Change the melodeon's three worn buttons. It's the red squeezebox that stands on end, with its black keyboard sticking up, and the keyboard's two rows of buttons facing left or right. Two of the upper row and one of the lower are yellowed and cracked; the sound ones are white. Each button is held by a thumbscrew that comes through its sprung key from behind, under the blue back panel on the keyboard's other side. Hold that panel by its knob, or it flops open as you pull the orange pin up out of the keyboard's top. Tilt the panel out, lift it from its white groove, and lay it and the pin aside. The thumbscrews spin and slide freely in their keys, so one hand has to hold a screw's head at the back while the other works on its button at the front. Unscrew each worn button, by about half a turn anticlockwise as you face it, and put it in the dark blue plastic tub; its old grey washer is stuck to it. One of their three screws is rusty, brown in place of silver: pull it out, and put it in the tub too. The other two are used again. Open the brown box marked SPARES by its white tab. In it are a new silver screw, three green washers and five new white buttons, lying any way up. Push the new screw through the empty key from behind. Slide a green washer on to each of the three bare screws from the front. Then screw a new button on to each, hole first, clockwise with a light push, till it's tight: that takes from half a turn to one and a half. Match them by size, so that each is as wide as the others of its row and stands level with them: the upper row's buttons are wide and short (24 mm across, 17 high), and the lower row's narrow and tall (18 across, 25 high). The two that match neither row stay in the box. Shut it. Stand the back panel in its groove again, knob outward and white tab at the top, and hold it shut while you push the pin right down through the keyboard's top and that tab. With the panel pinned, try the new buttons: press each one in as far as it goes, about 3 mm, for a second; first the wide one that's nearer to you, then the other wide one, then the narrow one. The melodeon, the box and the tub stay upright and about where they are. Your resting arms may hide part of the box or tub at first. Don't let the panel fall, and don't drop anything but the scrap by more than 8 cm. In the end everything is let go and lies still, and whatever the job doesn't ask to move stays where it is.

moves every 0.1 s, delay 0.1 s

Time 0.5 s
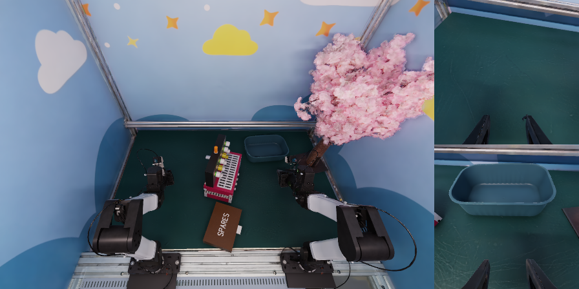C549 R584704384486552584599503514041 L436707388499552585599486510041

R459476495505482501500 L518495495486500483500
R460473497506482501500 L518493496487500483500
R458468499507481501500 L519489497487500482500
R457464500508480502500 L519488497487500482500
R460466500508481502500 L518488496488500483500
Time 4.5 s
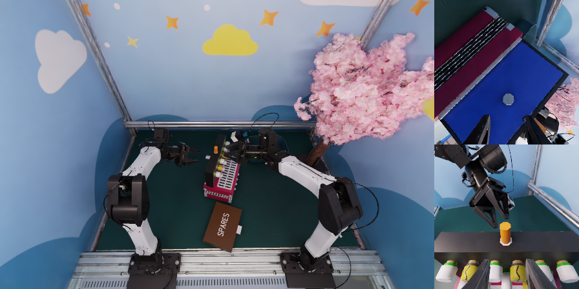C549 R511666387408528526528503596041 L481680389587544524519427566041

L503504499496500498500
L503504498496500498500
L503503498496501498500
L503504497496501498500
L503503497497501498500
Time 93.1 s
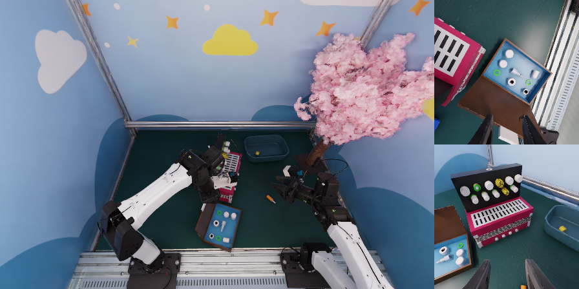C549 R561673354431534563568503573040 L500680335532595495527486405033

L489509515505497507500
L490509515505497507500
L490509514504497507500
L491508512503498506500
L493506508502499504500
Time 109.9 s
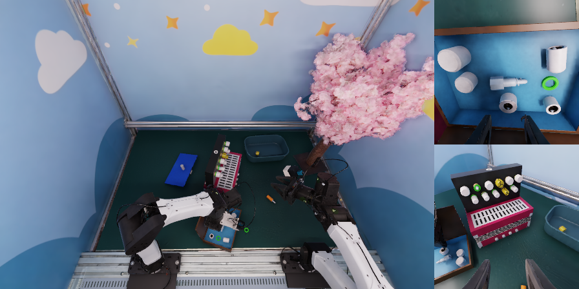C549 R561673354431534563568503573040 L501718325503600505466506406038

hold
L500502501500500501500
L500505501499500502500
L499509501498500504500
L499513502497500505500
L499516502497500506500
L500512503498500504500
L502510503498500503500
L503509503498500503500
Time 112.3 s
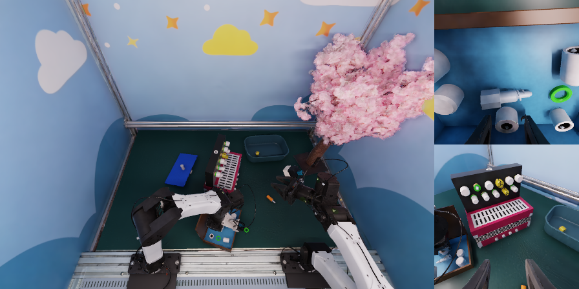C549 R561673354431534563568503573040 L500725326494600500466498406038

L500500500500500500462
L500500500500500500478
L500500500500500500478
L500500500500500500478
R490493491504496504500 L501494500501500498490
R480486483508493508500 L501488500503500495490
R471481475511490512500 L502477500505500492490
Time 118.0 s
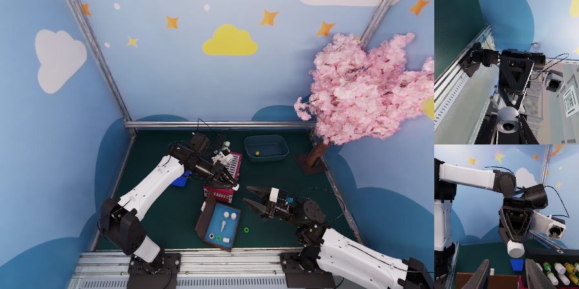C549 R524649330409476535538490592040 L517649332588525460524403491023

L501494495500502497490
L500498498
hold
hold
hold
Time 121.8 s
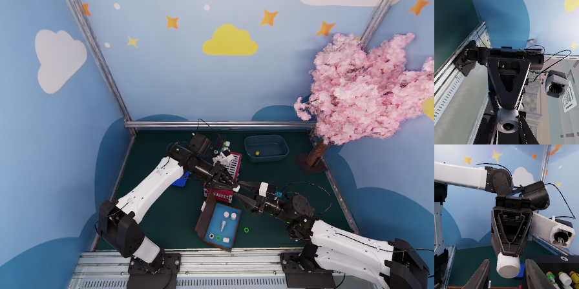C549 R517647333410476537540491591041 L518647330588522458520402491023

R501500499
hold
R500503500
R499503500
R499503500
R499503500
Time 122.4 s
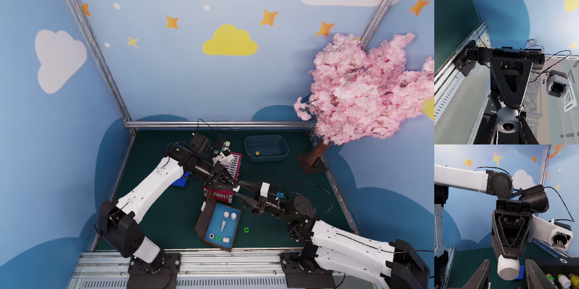C549 R517646333410474536540490591041 L518647330588522458520402491023

R500503501
R500503501
R500503501
R500503501
R500503500
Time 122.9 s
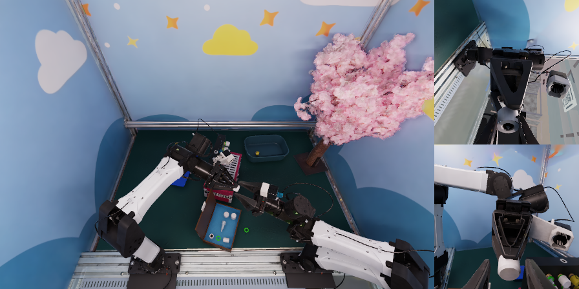C549 R517646333411475537540490591041 L518647330588522458520402491023

R500503500
R500503500
R500503500
R500503500
R500502500
R500502500
R500502500
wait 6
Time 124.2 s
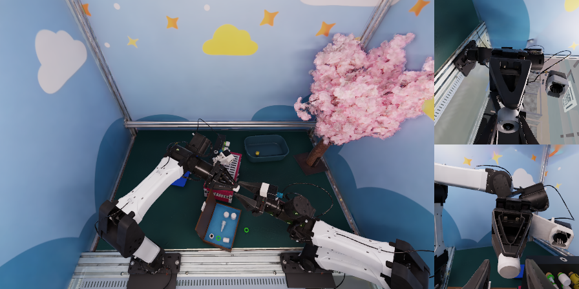C549 R517647333410475537540491591041 L518647330588522458520402491023

hold
R500500500500500501460
R500500500500500500460
R500500500500500500478
R500500500500500500478
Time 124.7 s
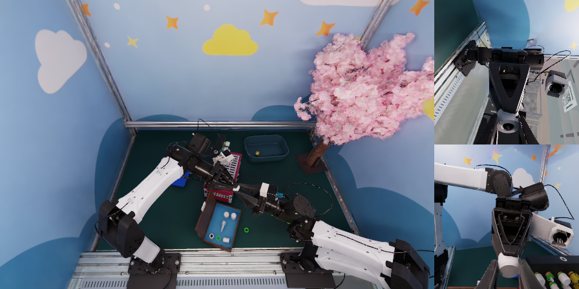C549 R517647333411475537540491591024 L518647330588522458520402491023

R500500500500500500478
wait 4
L500500500500500500522
L500500500500500500522
L500500500500500500519
hold
hold
hold
R506501498 L495498503
R512503495 L489497506
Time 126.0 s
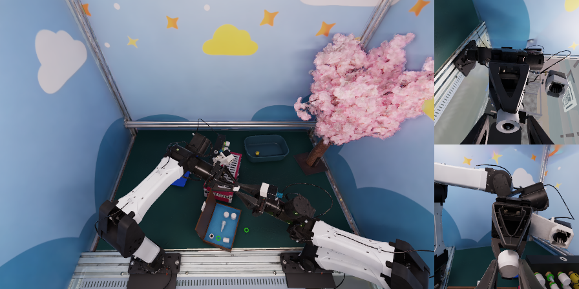C549 R518647333411475537540491591024 L518647330588522458520403491044

R513508499504499498490 L480495509499498500500
R511512506507500495490 L472494514498496500500
R503520517512500491490 L467498511494490500500
R497520520518499489490 L466501508490486500500
R493521523522498488490 L465503506487482499500
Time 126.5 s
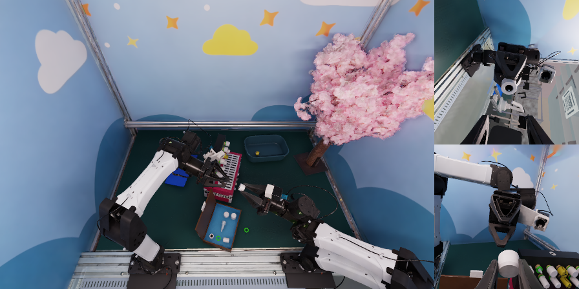C549 R522652338410478538542481589024 L507648335591524466524403495044

R493517521525497488490 L465500510486481497500
R494510519528496489490 L466499518485480495483
R495501519531496491490 L468501524482481494483
R493499521532496491490 L469505528480483494490
R493500523532497491490 L471506530479484493500
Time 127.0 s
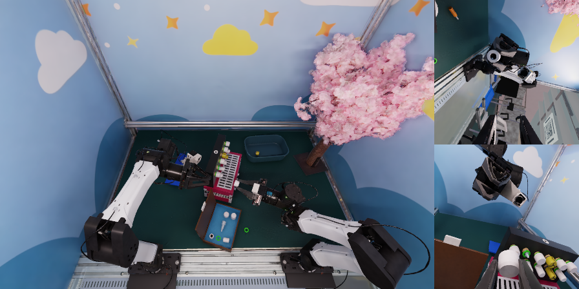C549 R520665349406490534535455582024 L493651342598519489521404518027

R494496514525497494490 L481503521483490494500
R495498515524497494490 L484508522481491494500
R495501518524498493490 L484510526479491494500
R495501519520499494490 L485508524482492494500
R495506520520499492490 L487512528480492495500
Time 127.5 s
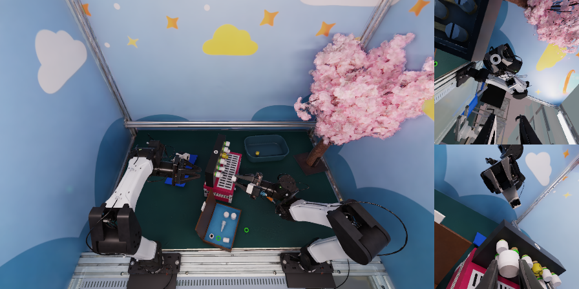C549 R518669356405492530527434570024 L486655351599515499514408536027

R495506521521499491490 L490513530479492495500
R496506520518499493490 L492510528482493495500
R495512523518500491490 L494516532481494495500
R495517525520500489490 L496521534479494495500
R492515527519500490490 L500526536477495496500
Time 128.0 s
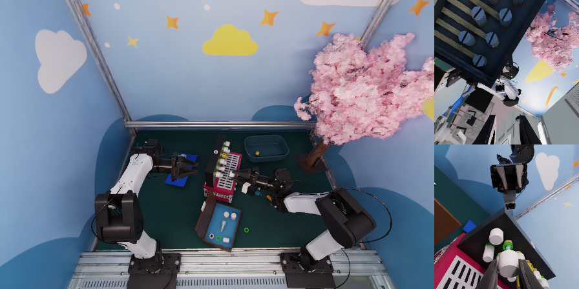C549 R517672363404495528520418554024 L483662361599513504509417555027

R491514525516500491490 L502527534478495497500
R487509517511499493490 L505524531481497498500
R485505512506499496490 L507524526483498498500
R487503508503499498490 L506517519487499499500
R487503506 L508515514490500499500
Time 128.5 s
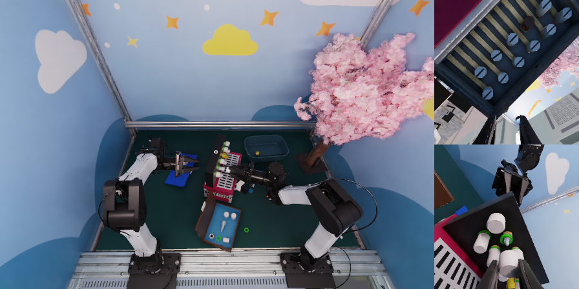C549 R514675369404499528512409540024 L483672372599513507504431572027

R487503507 L509513512491500500500
R489502507 L508513509492501500500
R493502507515501495490 L510512506493502500500
R496503506526502491490 L510509504494502500500
R497502507534502489490 L511506503496502500500
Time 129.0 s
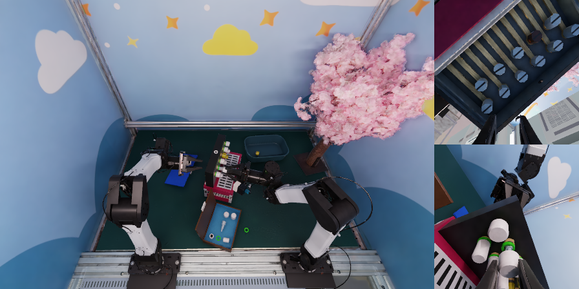C549 R511676369404499527509405530024 L487675374599513504505436577027

R497501506533502490490 L510504503497502500500
R497500506538501489490 L509505503497502501500
R497499505544501488490 L509506502496502501500
R496499505549502486490 L509507503496503501500
R496499505537501490490 L507505504497502501500
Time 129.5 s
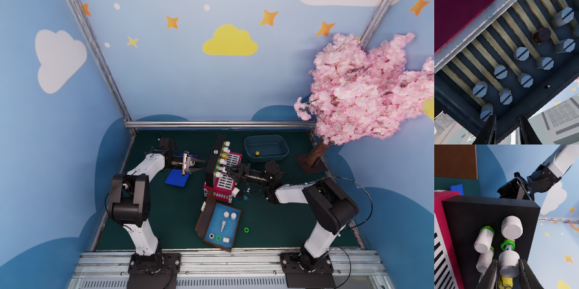C549 R510676369404500527497401489024 L490676373599513501508437577027

R497499505523501493490 L504503505
R497500505512501496490 L502502503
R497499505506500498490 L501502503
R497499505503500499490 L501502503
R497499504 L501502503
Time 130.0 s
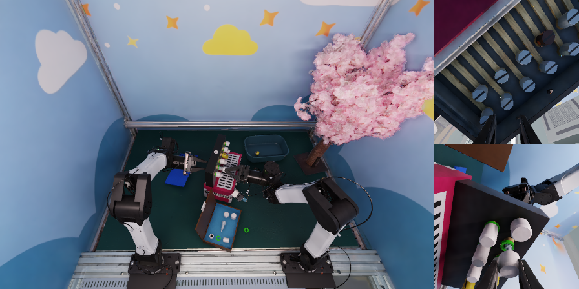C549 R510676369404500528489407464024 L491676374599513499509437577027

R497500504 L501502502
R498502502
R499503501
hold
hold
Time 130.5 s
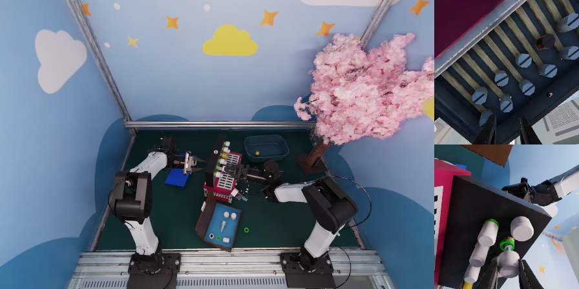C549 R509676370404501528489408463024 L492677374599514499509438578027

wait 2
L501500500
L503501500500501500500
L506502499499502500500
L508503499
L506503499499502500500
L504502499
L503502500499501499500
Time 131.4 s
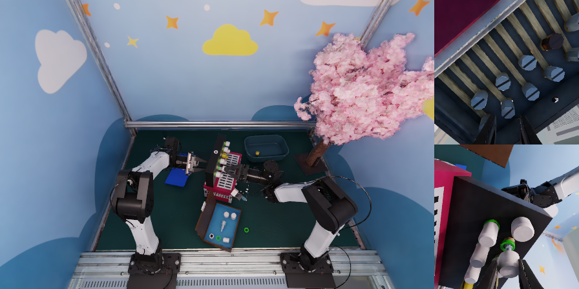C549 R509676370404501528489408463024 L494678374599514496511439578027

L505501499
L506501499500502499500
L507502498499503500500
L507502498
L507500498500502499500
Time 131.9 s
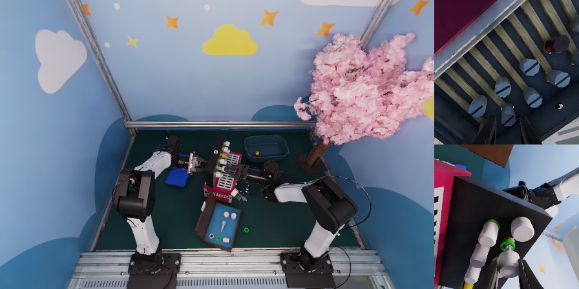C549 R509676370404501528489408463024 L496678374599514494513438578027

L506499497
L505499498500502499500
L502499498
L501499498
L501499498
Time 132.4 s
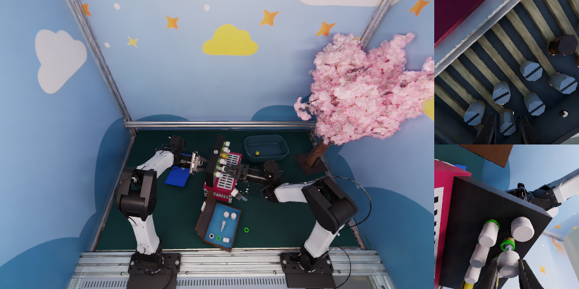C549 R509676370404501528489408464024 L498678374599514492515438577027

L500499498
L501499498
L500499498
L500499499
L500499499
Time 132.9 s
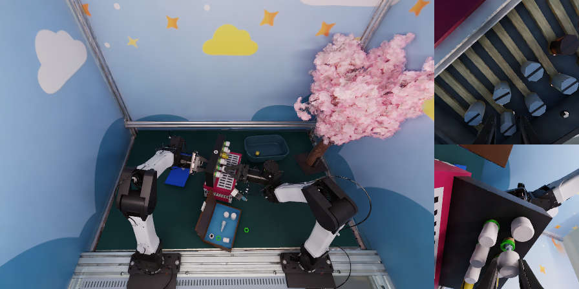C549 R509676370404501528489408464024 L498678374599514492515438577027

L500498499
hold
L500498499500500499483
L500498499500500499483
L500499500500500500491
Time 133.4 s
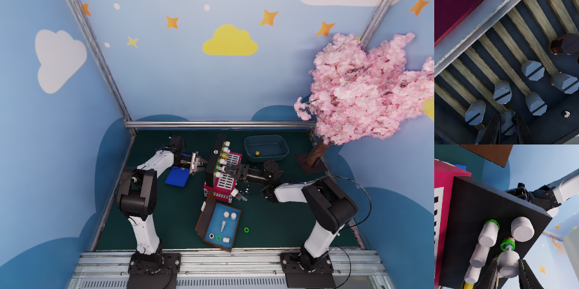C549 R509676370404501528489408464024 L498678374599513492515438577015

L500499499499500500495
L500499499499500500495
L500499500500500500495
R499500500 L501499499500500500504
L502499499
R498500501 L502499499
R497500501502500501490 L502500498
R497500502 L502500498
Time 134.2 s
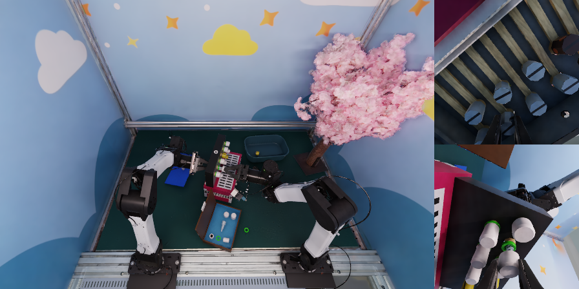C549 R509676370404501528489408464024 L498678374599513492515439578015

R498499502 L502499498
R499497501 L502499498
R499495501 L502499498
R499496500 L502499498
R499497500 L502499498
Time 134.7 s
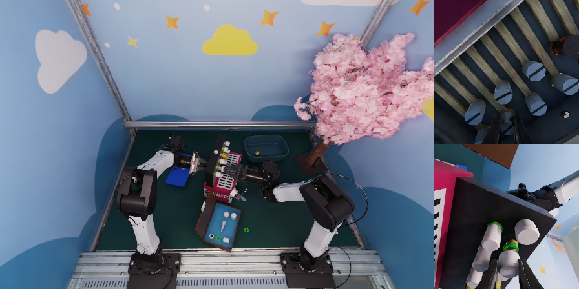C549 R508677370404500528489408463024 L498678374599513492515440579015

R500498500 L502499498
L502500498
L502499498
L502499498
L502499498
R500499501 L502499498
R497499501 L502499498
R495499502 L502499498
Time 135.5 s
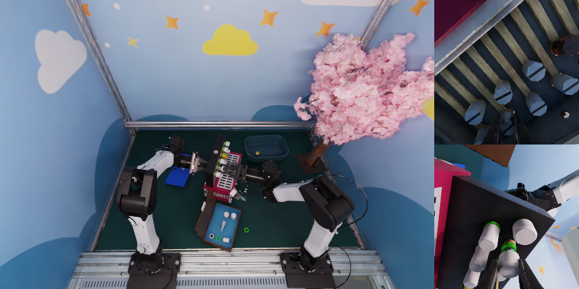C549 R508676370404499528490408462024 L498678374599513492514440579015

R492500502 L502499498
R493502502 L502499499
R493502501 L502499498
R494501500 L502499498
R494502499 L502499498
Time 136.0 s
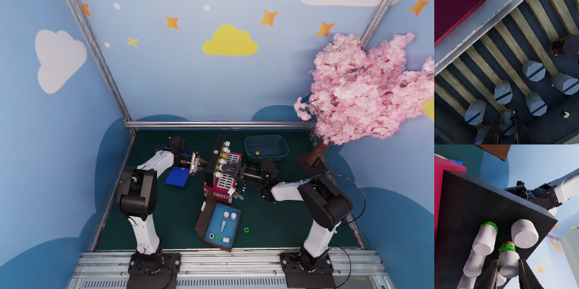C549 R507675371404499528490408461024 L498678374599513492514440579015

R495502499 L502499498
R495502499 L502499498
R496501499478498506490 L502499499
R497501499456497512490 L502499498
R497501499438496517490 L502499498
R497500498429496519490 L502499499
R498500498424496521490 L502499498
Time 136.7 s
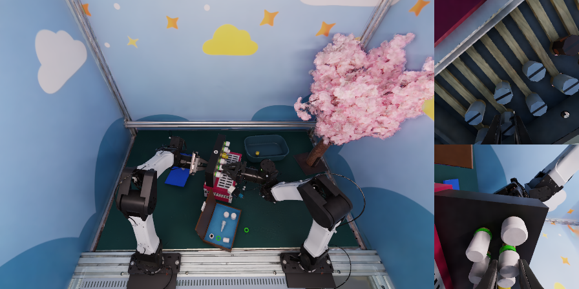C549 R507676372404499528501400498024 L498678374599512492514440579015

R498499498422496522490 L502499499
R498499499420496522490 L502499499
R498500498420496522490 L502499499
R498500499420496522490 L502499499
R498500499420496522490 L502499499
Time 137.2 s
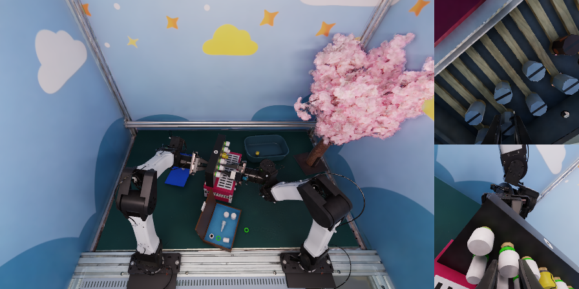C549 R507677373404499528523441578024 L498678374599512492514439578015

R498500499419496522490 L502499499
R497501500419496522490 L502499499
R497501500419496522490 L502499499
R496502500419496522490 L502499499
R497501500420496522490 L502499499
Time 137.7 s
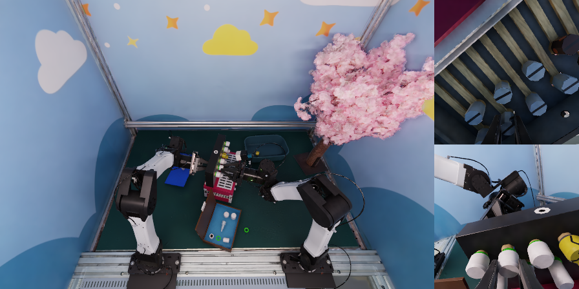C549 R506679373404499528524545586024 L498678374599513492514439578015

R498500500420497522490 L502499499
R498500500420497522490 L502499499
R498501500421497522490 L502499499
R498501500421497522490 L502500499
R497501500421497522490 L502499499
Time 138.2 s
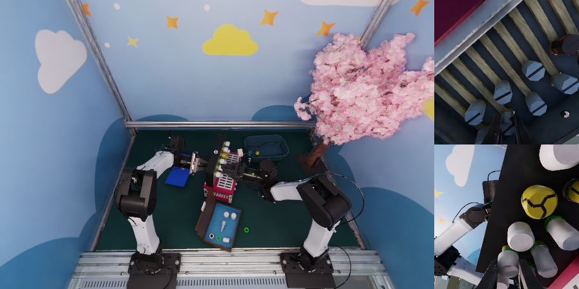C549 R506680371404498528504598520024 L498678374599513492514439578015

R497501500443498516490 L502499499
R497500500465498510490 L502499499
R497500500483499505490 L502499499
R497500500492499502490 L502499499
R500500500500500500490 L502499499
